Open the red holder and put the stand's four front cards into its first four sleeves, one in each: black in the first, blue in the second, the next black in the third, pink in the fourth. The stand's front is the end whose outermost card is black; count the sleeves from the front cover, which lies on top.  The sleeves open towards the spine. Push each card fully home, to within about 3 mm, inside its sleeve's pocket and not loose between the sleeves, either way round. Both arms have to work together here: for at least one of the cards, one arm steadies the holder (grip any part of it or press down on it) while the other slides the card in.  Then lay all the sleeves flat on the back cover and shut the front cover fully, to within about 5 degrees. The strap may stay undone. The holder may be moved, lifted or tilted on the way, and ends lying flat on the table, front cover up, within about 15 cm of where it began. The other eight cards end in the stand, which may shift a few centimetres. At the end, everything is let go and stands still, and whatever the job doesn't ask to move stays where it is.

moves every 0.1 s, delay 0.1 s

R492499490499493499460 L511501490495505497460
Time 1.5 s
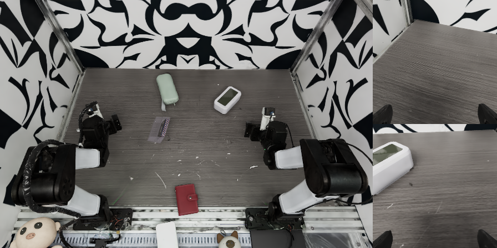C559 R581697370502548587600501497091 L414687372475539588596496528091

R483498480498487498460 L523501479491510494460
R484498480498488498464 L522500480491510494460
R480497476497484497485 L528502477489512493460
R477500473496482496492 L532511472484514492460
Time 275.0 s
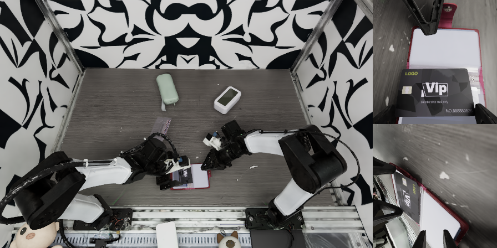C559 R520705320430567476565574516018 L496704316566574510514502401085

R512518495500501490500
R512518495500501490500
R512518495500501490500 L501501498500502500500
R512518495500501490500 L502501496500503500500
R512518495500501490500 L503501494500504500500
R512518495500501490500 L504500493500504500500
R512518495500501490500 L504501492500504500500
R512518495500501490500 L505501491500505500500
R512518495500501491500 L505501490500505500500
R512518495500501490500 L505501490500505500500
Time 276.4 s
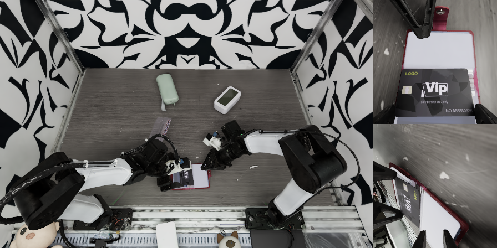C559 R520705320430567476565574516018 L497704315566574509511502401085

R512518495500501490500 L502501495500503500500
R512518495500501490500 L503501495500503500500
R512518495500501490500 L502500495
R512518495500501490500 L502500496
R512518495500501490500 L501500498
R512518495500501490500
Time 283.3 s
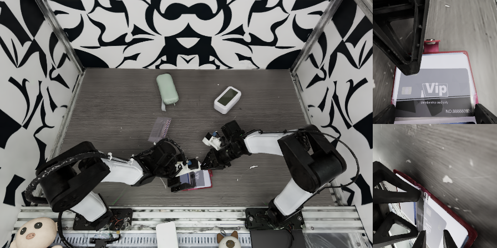C559 R519705321428566477563576517017 L508705314575566506508500400084

R513521493499501488500 L506499503501497499500
R514521493499501488500 L505499503
R514521493499501488500 L504499503
R514521493499501488500 L503499504
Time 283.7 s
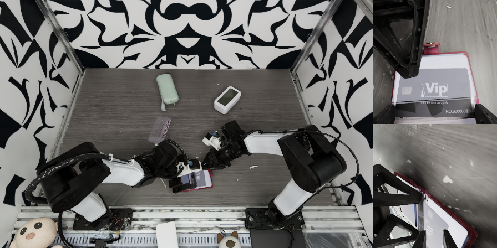C559 R519705321428565477563576517017 L509705314574567508510500401084

R514521493499501488500 L503499504
R514521493499501488500 L503499504
R514521493499501488500 L502499503
R514521493499501488500 L501499503
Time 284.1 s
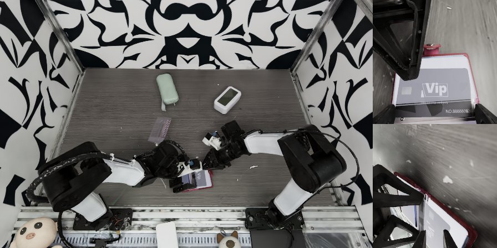C559 R519705321428565477563576517017 L509705314575566508510500401084

R514521493499501488500 L500499503
R514521493499501488500 L500499502
R514521493499501488500 L500499502
R514521493499501488500 L500499502
R514521493499501488500 L500499502
R514521493499501488500 L500499502
R514521493499501488500 L500499502
R514521493499501488500 L500499502
R514521493499501488500 L500499502
R514521493499501488500 L500499502
R514521493499501488500 L500499502
R514521493499501488500
R514521493499501488500
R514521493499501488500
R511514492499496492511
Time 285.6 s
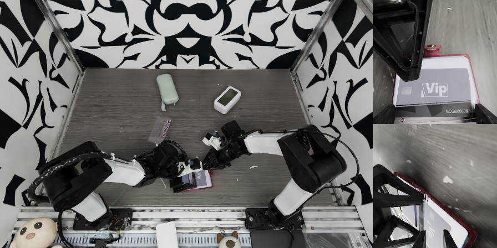C559 R519705321428565477563576517017 L509705314575566508511500401084

R508507490498491496511
R506502490498487499507
R505497489498485501500
R510493491498489502500 L501499499500501500500
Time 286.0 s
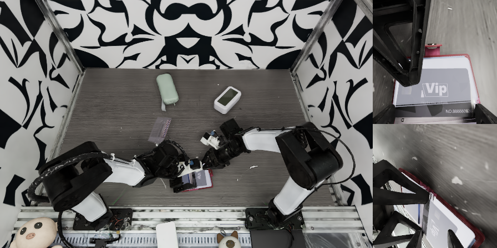C559 R518704321428563471560577521027 L509705314575566508511500401084

R514488494498493503500 L501499497500503499500
R517485503497498508500 L501497495500508497500
R517482511497501512500 L501497493500512496500
R512484512498501512500 L500499490498513497500
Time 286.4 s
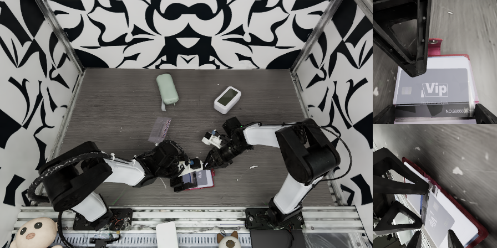C559 R522702320427560466555580522027 L510704315576564509509503400084

R509485508499505512500 L500499489497513496500
R506483503500508512500 L499500488497513495500
R504479501499512514500 L495506487495512497500
R504476504501515515500 L492510486493511498500
